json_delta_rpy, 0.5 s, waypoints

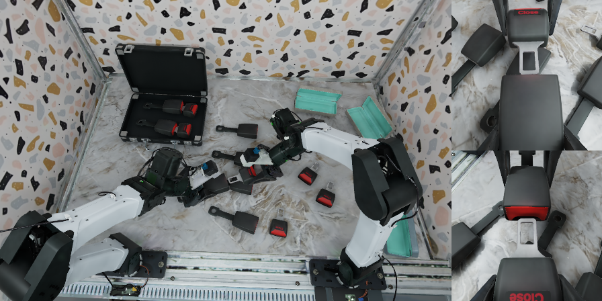R 261 -25 81, -29 72 -64, 93 37 0, 51. L 214 91 80, 28 -72 -63, -93 -38 1, 48. Camera -94 32 823, 51 2 -86, 5 -100 0

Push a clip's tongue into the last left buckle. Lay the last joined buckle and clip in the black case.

{"right": {"position": {"x": -0.8, "y": 1.8, "z": -3.3}, "rotation": {"roll": -0.3, "pitch": -0.1, "yaw": 0.0}, "grip": 0.11}, "left": {"grip": 0.06}}
